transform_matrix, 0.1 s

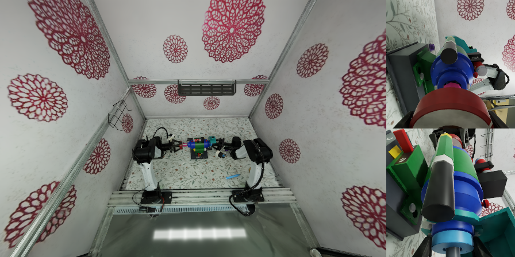R 356 -99 105, 28 96 -6, 20 1 98, 39. L 345 156 104, 12 -99 0, -9 -2 100, 70. Camera -137 65 878, 65 -1 -76, -2 -100 0
right matrix: -0.940 0.201 0.276 0.356 0.283 0.007 0.959 -0.099 0.191 0.980 -0.063 0.105; gripper: 0.039
left matrix: 0.989 -0.092 0.116 0.345 0.115 -0.015 -0.993 0.156 0.093 0.996 -0.004 0.104; gripper: 0.070

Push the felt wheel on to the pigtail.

right gripper: 0.000
left matrix: 0.927 0.352 0.132 0.347 0.124 0.045 -0.991 0.156 -0.355 0.935 -0.002 0.104
